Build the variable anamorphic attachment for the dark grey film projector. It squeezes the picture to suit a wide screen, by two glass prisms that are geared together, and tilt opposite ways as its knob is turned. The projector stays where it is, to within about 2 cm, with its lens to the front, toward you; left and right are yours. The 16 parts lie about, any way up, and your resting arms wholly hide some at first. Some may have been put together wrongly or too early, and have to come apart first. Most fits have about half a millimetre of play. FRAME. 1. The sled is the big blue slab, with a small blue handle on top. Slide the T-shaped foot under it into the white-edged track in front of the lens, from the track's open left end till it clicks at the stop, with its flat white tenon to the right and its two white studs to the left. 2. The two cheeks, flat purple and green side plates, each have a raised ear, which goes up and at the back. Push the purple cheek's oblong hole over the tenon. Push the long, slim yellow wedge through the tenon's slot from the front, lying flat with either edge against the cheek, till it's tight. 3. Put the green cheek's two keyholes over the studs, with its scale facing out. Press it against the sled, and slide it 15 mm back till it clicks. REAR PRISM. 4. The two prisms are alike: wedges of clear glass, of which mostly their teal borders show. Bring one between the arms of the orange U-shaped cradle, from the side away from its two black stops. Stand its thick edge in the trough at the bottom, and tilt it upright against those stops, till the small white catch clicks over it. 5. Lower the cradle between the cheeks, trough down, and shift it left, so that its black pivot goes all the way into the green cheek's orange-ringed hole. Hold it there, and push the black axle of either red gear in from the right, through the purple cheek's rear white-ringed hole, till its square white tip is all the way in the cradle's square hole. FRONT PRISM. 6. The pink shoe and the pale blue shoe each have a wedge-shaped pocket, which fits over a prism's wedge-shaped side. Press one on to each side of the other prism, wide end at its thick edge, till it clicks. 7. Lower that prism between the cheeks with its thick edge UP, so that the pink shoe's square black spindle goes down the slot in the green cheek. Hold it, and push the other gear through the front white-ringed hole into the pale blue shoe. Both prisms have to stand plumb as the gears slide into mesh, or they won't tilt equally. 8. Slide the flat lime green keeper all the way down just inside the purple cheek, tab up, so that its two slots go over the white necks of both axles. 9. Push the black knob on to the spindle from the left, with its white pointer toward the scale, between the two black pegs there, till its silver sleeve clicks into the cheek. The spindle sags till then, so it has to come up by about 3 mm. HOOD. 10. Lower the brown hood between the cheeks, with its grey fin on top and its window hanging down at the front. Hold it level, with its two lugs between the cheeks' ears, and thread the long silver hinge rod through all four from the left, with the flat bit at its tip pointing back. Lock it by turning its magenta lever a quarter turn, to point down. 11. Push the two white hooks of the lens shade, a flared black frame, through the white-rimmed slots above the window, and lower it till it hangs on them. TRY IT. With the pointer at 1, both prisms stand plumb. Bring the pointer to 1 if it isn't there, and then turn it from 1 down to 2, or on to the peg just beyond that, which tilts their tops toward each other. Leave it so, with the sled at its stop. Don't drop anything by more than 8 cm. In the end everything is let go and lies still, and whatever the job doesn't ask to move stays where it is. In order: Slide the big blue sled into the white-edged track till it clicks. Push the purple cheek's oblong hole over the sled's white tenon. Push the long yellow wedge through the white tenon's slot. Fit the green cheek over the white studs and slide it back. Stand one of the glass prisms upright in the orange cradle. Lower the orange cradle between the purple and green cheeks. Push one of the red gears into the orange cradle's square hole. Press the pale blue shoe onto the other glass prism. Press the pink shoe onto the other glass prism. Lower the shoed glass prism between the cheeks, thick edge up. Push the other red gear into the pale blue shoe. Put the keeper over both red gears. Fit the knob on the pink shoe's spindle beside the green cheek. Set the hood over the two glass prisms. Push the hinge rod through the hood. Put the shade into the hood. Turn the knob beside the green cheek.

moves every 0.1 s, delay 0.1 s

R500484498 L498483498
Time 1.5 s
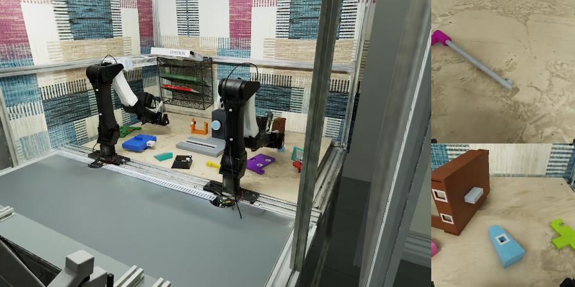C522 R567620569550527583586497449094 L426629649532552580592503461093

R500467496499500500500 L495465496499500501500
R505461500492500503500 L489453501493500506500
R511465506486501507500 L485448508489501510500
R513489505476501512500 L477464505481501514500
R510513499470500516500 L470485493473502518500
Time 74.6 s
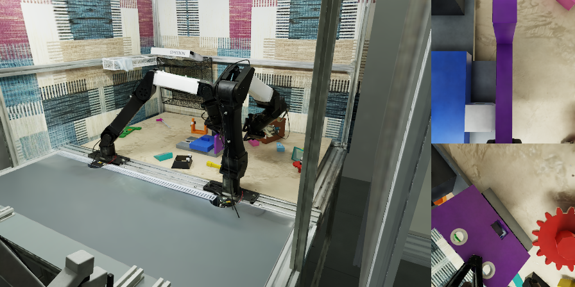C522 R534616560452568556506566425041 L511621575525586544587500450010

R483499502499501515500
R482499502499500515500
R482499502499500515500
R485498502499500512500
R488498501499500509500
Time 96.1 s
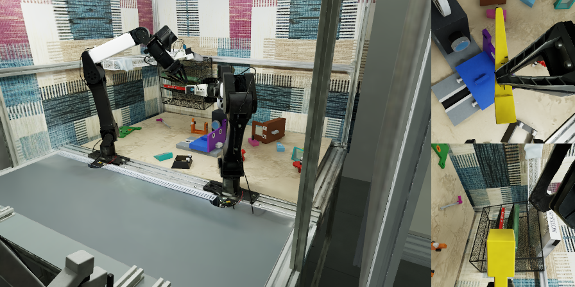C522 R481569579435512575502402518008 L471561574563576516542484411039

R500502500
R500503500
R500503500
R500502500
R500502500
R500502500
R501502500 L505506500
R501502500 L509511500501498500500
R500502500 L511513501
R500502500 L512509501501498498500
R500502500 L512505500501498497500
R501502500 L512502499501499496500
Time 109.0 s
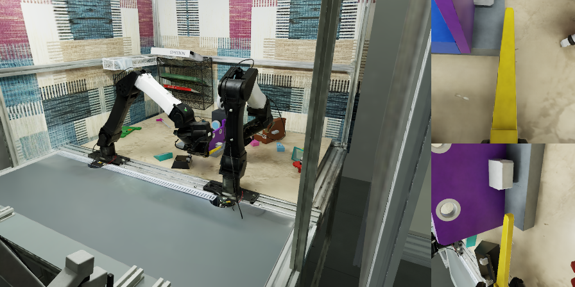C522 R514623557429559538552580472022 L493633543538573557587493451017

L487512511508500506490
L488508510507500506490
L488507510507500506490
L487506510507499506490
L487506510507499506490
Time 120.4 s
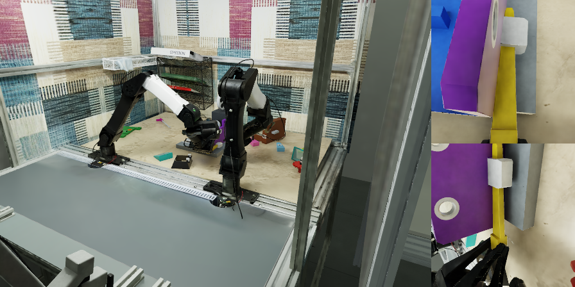C522 R514623557429559538552580472022 L496635560530571564591499458018

L498502496500501502512
L497508485495503503500
L497510480494504504500
L497510480494504504500
L497510482494504503500
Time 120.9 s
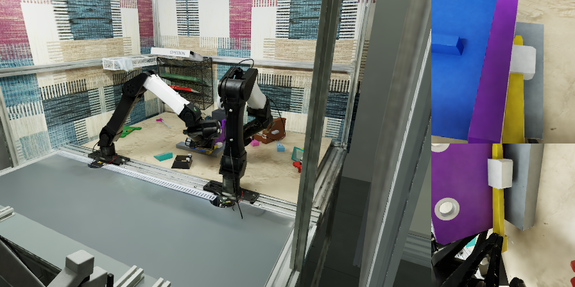C522 R514623557429559538552580472022 L496633564530566569592500460031

L498509489494502503500
L499507495495501502500
L499505498497500502500
L500503500
hold
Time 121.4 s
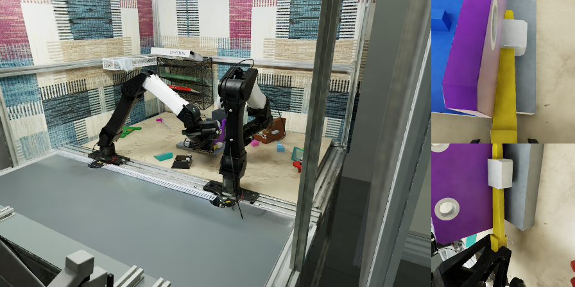C522 R514623557429559538552580472022 L496635560530570564591500457031

L500501502
L500502502
hold
hold
hold
hold
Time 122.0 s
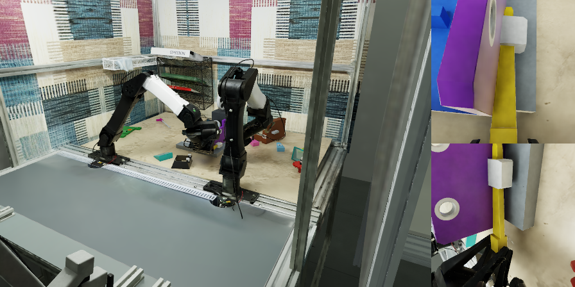C522 R514623557429559538552580472022 L496636559530571564590501457031

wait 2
L495484494500499499500
L489470487499497498500
L482451493498494496500
L476436499496491494500
L470425509495488492500
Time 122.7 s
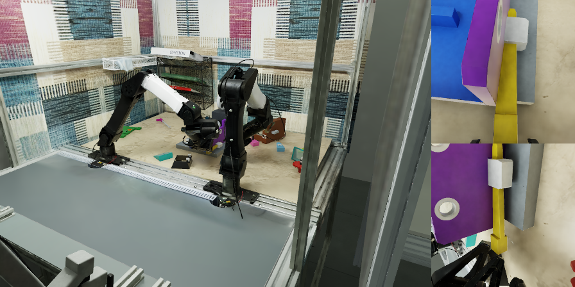C522 R514623557429559538552580472022 L493630557528571564592500460031

L467422514494487491500
L462428517493487493518
L457436518493487495518
L453442524493485496510
L450446529493483496500
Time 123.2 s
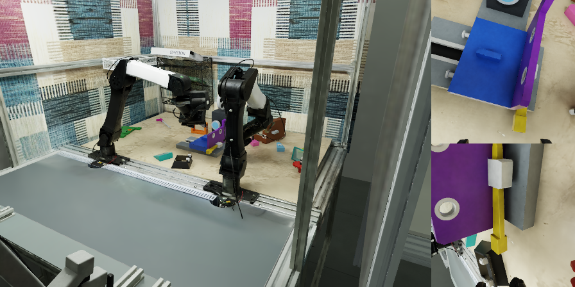C522 R514623557429559538552580472022 L484604561528572563596487474049

L452457533493481497500
L456467535493480498500
L465478529494483499500
L472490532494482501500
L476497535494481501500
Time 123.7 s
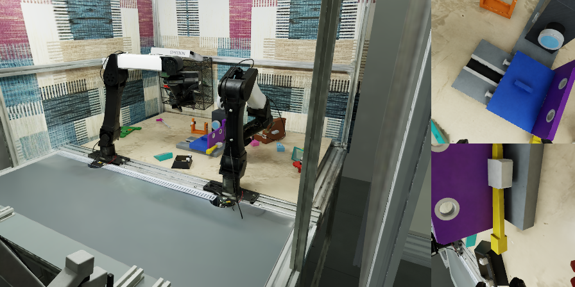C522 R514623557429559538552580472022 L471590573516576564598481498049

L481499528495485501500
L486506528496486501500
L491513528495486502500
L494516528495486502500
L495521533495485503500
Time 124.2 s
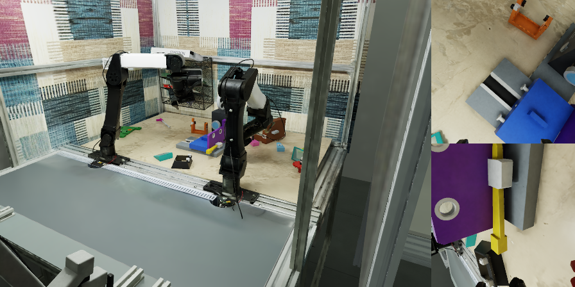C522 R514623557429559538552580472022 L466592587501578562597483519049

L495521532495485502500
L496519531496486500500
L494520532496485500500
L493521532496485499500
L493521532495485499500
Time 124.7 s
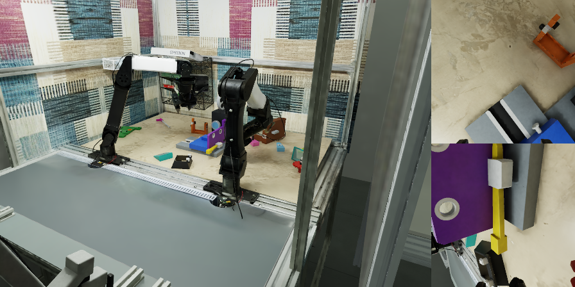C522 R514623557429559538552580472022 L463601601485581557591489540049

L491521533495485499500
L489522532495485499500
L488521531496485499500
L485521531496485499500
L483521531495485499500
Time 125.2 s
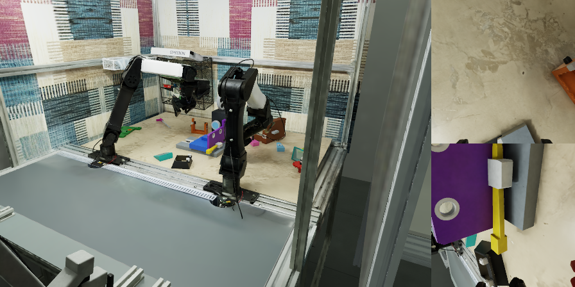C522 R514623557429559538552580472022 L457609616472583549581493558049

L482520530495485499500
L480517530496485499500
L478516529496486499500
L477514528496486498500
L473511528496487498500
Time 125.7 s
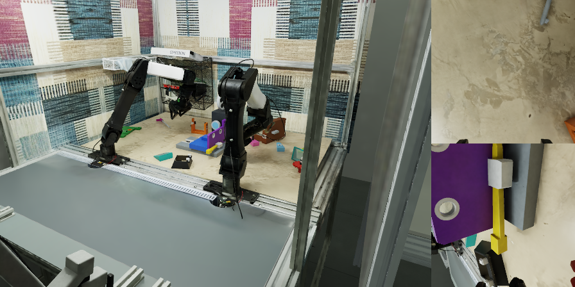C522 R514623557429559538552580472022 L448617629462584538567497574049

L472509527496487498500
L471507526497487498500
L469505524497488498500
L467503523496489498500
L467501522496490498500
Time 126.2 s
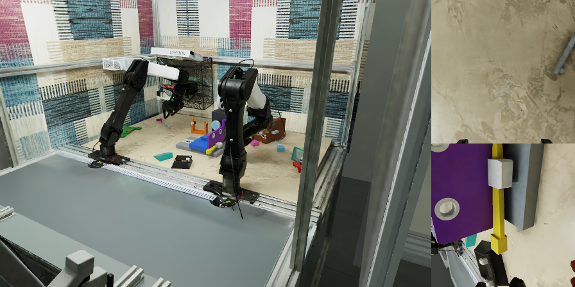C522 R514623557429559538552580472022 L435620641457586528552498586049

L465498520496490498500
L464496518496491499500
L463495515496491499500
L461494512496492499500
L460494509495492499500
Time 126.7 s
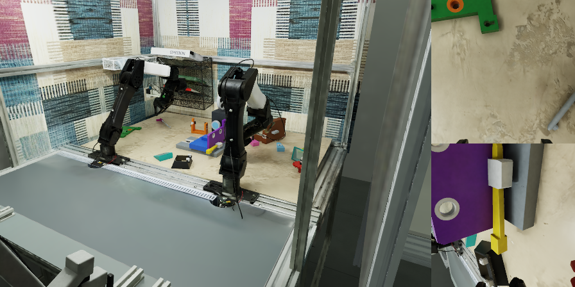C522 R514623557429559538552580472022 L421618651456587521537496593049

L462493507495493499500
L473492503496495499500
L478492501497497499500
L481494498496497499500
L481494498497497499500
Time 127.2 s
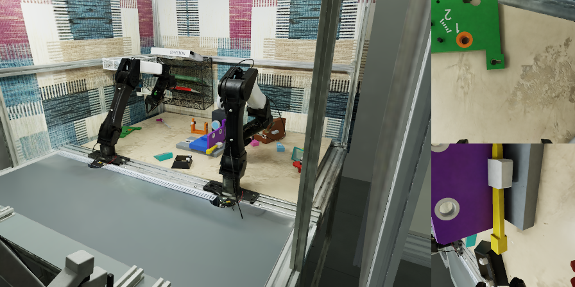C522 R514623557429559538552580472022 L408617656455588515527498596049

L481493498497497499500
L484493498497498499500
L488493497498498498500
L489493497
L490493496
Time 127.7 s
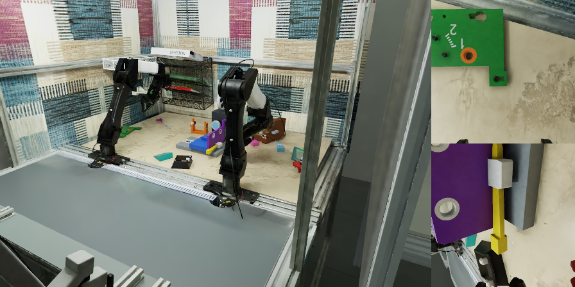C522 R514623557429559538552580472022 L402616657454588512523499597049

L490493496498499499500
L490492497
L493492496
L495493496
L497494494
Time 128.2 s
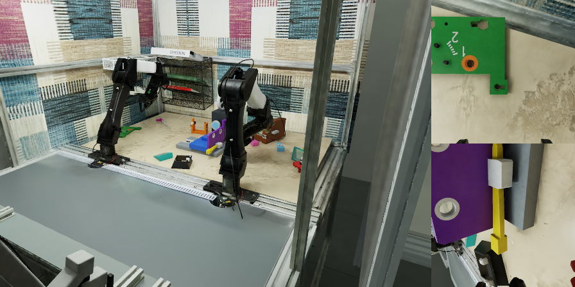C522 R514623557429559538552580472022 L399616658454588511521499598049

L498494494
L498494494
L498494494
L498494495
L498494497
L498494498
L499494499
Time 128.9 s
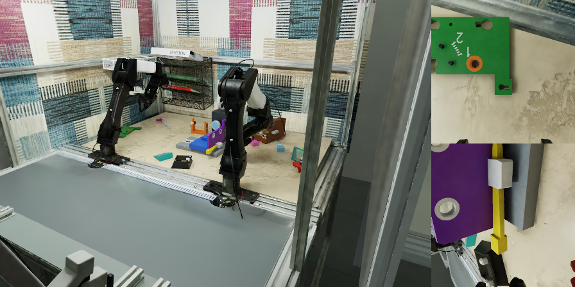C522 R514623557429559538552580472022 L399616657455589509521501598049

L500496499
hold
hold
L500502500
L500502500
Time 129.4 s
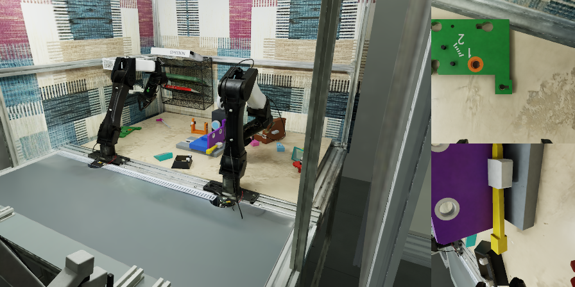C522 R514623557429559538552580472022 L399614656455589510521500598049

L500502500
hold
L500502500
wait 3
L497516502499499496500
L494531504498499492500
L492538507498499490500
L493539511500500488500
L497537513502501487500
L499536512503502487500
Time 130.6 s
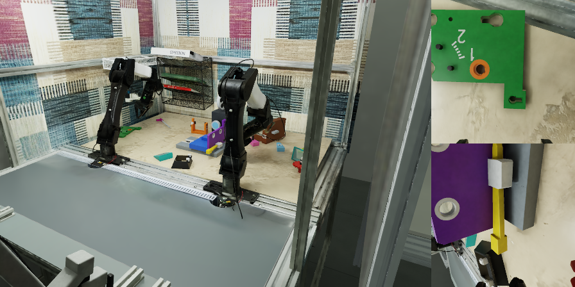C522 R514623557429559538552580472022 L394627655462592502519505598049

L501526512504502489500
L502520514505502491500
L502516514505502493500
L501515511504502495500
L500514509503501496500
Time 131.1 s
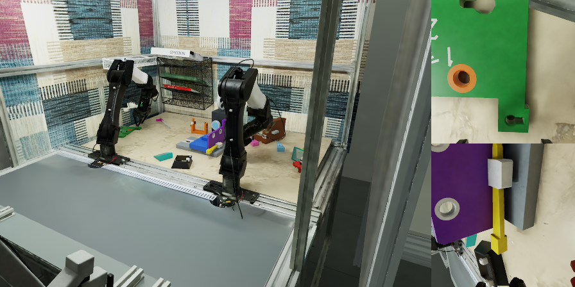C522 R514623557429559538552580472022 L392638656471596503520503598049

L500513508503501497500
L500512507503501497500
L500511506
L500510506
L499509507
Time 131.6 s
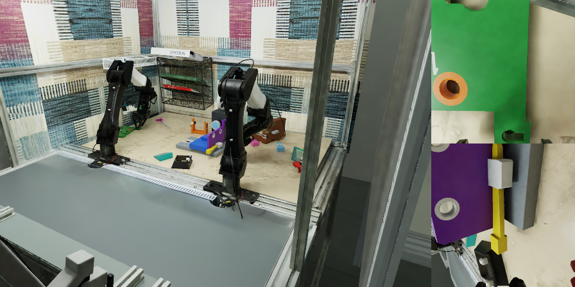C522 R514623557429559538552580472022 L392641657474596504521501598049

L499511506
L499510505
L500508505
L500507504
L500507503
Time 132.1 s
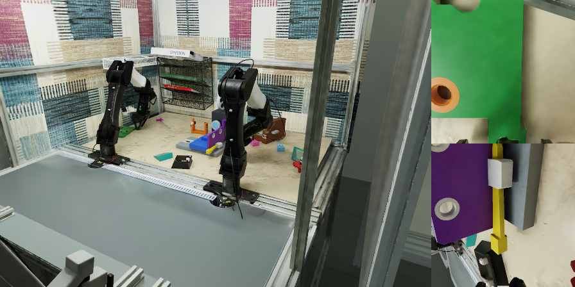C522 R514623557429559538552580472022 L391643657475597506521500598049

L500507503
L500507502
L500507502
L500507501499500500462
L500506500498500500462
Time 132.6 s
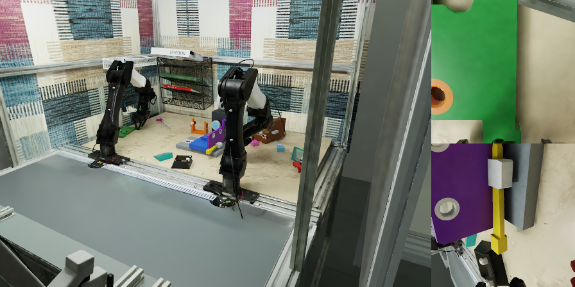C522 R514623557429559538552580472022 L391643658475597507521499598040

L500504499499500500481
L500503500499500500487
L500503500499500500487
L500503500499500500487
L500502500
L500502500
L500502500
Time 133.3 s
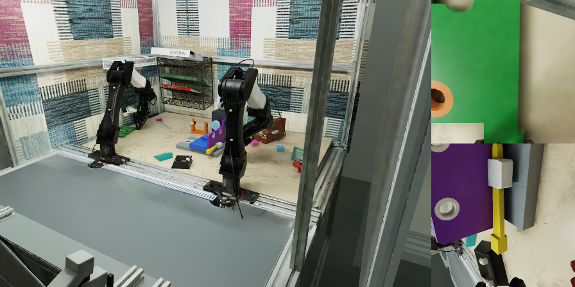C522 R514623557429559538552580472022 L391644658475597506521500598026

L500502500
L500502500
L500502500
L500502500
L500502500
L500502499
L500502499
L500502499
L500502499
L500502499
R500497508498498494509 L504488498500500499490
R501493517496497488509 L508474498500501497490
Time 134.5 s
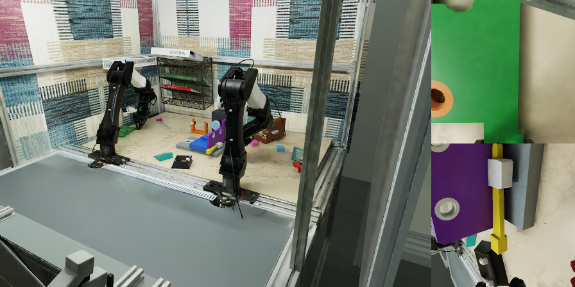C522 R514623557429560538552580472024 L391644658475597505521500598026

R503492520495497486505 L510468499501501497490
R504490522494498485500 L521463495501502493490
R505494519492501485500 L531461489501503490490
R504495520491501484500 L539458484501504487490
R505500514492502487500 L534459487503503489490
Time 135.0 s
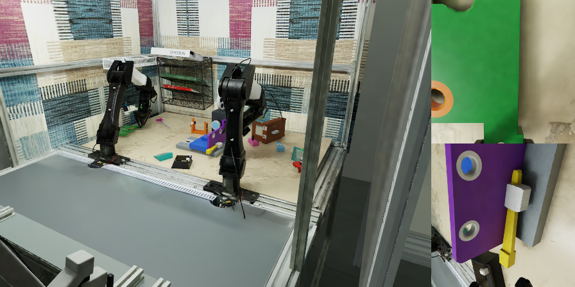C522 R513617565438570534566571475031 L396641657482598502522502597026

R505497516493503486500 L536455488504503488490
R504495517493504485500 L537453487505502486490
R502489524495504483500 L542453484504503484490
R505492520497504486500 L534457487504502488490
R505491519497505486500 L535458484503503487490
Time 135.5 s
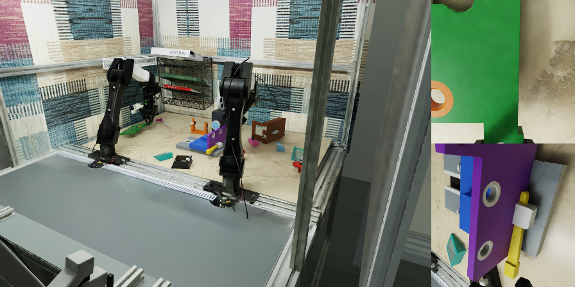C522 R512612572450580532577558473031 L410634653498600502527499596026

R503489519497506485500 L536458481502503486490
R500482525499506483500 L541455478502503484490
R502486521500506486500 L534457481503502486490
R502485520501508487500 L534456479503502486490
R501483520501509486500 L534456476502503485490
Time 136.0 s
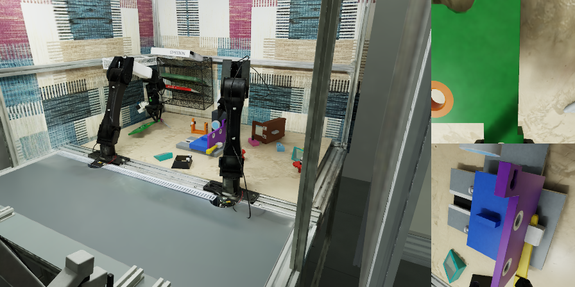C522 R510604580463586535584547473031 L422629648513599500532496595026

R497476525503509485500 L537455472500504484490
R500480521503508487500 L530460476501503487490
R500480519504510488500 L529460473500503486490
R500479518505511488500 L530458471499503485490
R495472522507512487500 L534454466498504484490
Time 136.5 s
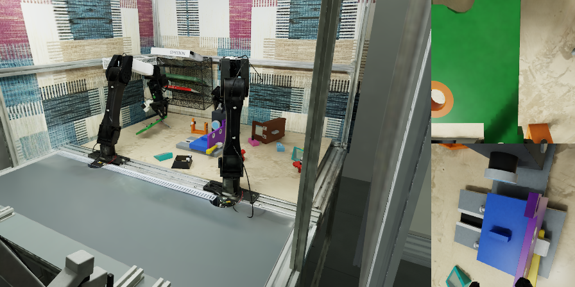C522 R506594586476588541588538471031 L433622643527596497535493593026

R498477519506510489500 L527459470499503487490
R491474522509513489500 L531454463497504484490
R483471525512515488500 L536448456496506480490
R472476527514515490500 L537445451495507479490
R470482526515515492500 L534445449494507480490
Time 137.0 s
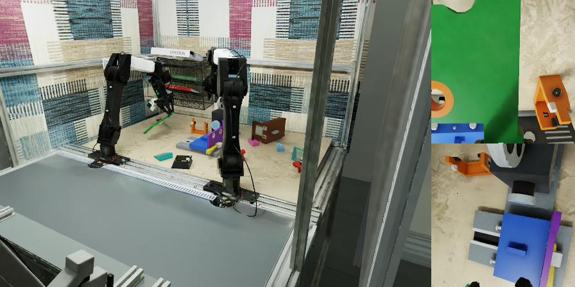C522 R497583591489585552590531468031 L445613633542590490540491591026

R473491526515516494500 L529448451493506481490
R485493525513515495500 L519459463495504486490
R482497525513513497500 L517459462495504486490
R479501523514513498500 L517457459494505485490
R469505522515512499500 L519451453493507483490
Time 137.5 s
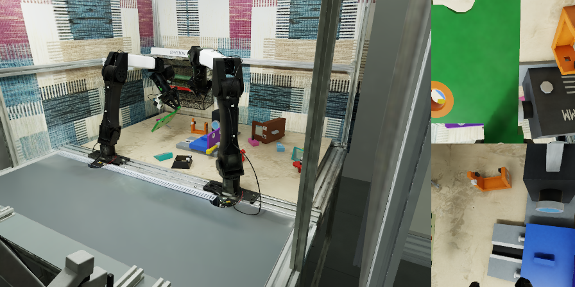C522 R484581595498579562588530464031 L455603622556581481545490588026

R476507518512510499500 L514456460495505486490
R476511516512510500500 L508464470497503490490
R475510514513511501500 L502472479498501493490
R467512512514510502500 L500477483499500495490
R460512509515510503500 L500477484499500495490
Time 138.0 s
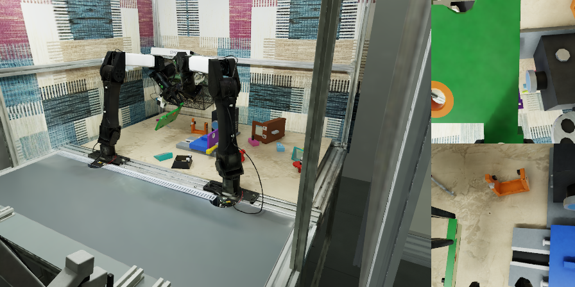C522 R472585596501572569586534463031 L459597615562574474549489587026

R461512507516511504500 L500478484500500495490
R466511506516511504500 L500479486500501496490
R478505507514510503500 L500485490500501497490
R483502507513510504500 L500492496
R486501506512510504500 L500498500
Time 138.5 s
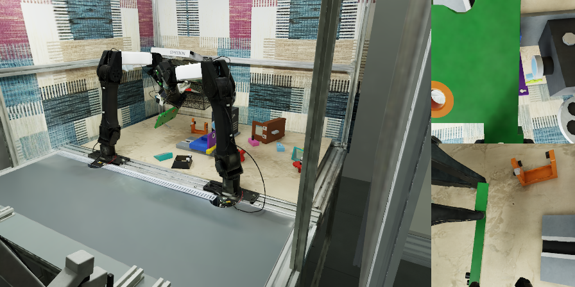C522 R456591593500565576584541465031 L459592611564572473549489587026

R485504503511509503500 L501499502
R486506502509508502500 L501499503
R489506503508507502500 L501499503
R493505504508507501500 L501499503
R494504504507507501500 L501499502
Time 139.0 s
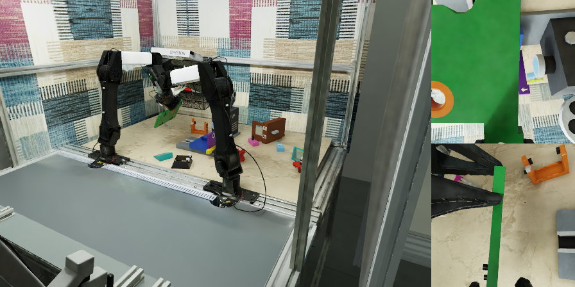C522 R450592591500559581581547465031 L459592611564571473549489587026

R493504503507507501500
R493504503507506501500
R493505503507506501500
R497504504506506500500
R499503505505506500500
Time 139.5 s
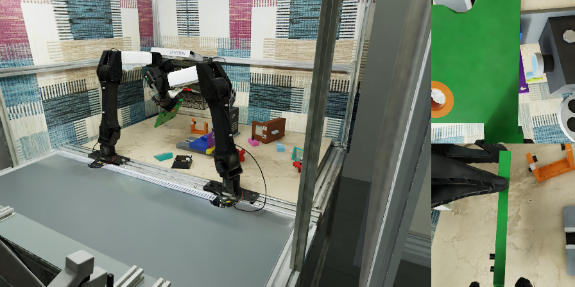C522 R447592590500557583579550466031 L459591611565571473549489587026

R500503506504505499500
R501503506504505499500
R500503506504505499500
R501503506504505499500
R500502504503504499500
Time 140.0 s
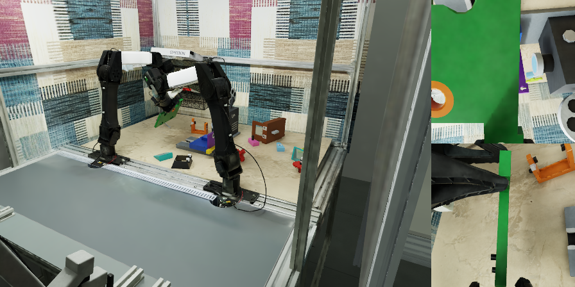C522 R447593591502555583579551465031 L459591611565571473549489587026

R500500502503503499500
R500498501
R501498501
hold
hold
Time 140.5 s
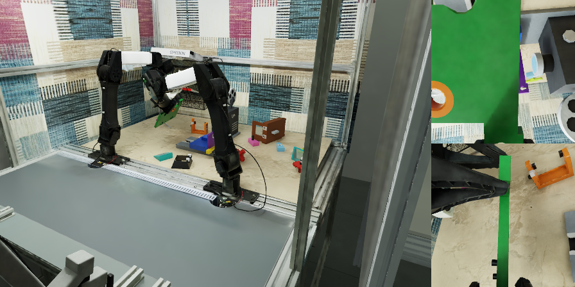C522 R447593591505552585578551464031 L459591611565571473549489587026

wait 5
R501507508498500500500
R502511514
R502513518497500501500
R501509518
R497500513499498503500
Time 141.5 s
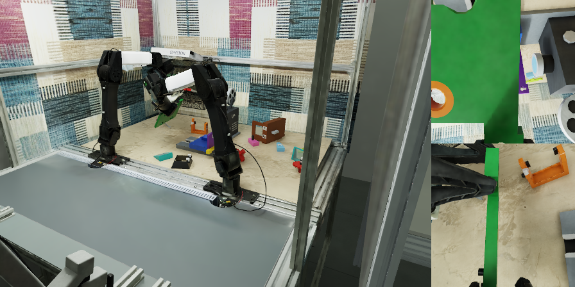C522 R449598594507555583578549461031 L459591611565571473549489587026

R495495511500498502500
R495495511500498502500
R496497512
R497498512501497502500
R496496510501497502500
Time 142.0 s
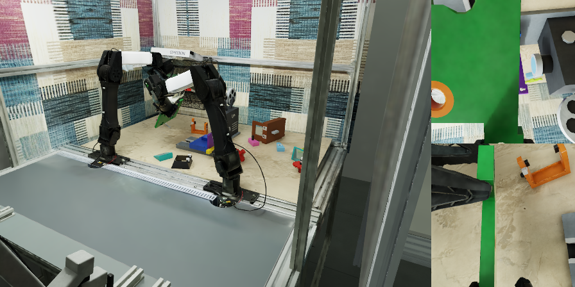C522 R449600597507556583577549460031 L459592611565572474549488586026

R496497510501497502500
R496499510
R495499508
R495499507
R495498505
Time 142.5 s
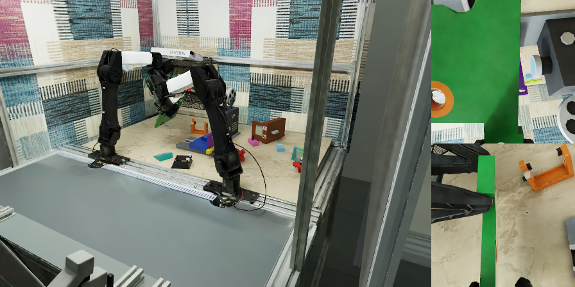C522 R450600600507555583577550460031 L459592611564572474549488586026

R495497504
R494496503
R494496503
R494496503
R495497502500498501469
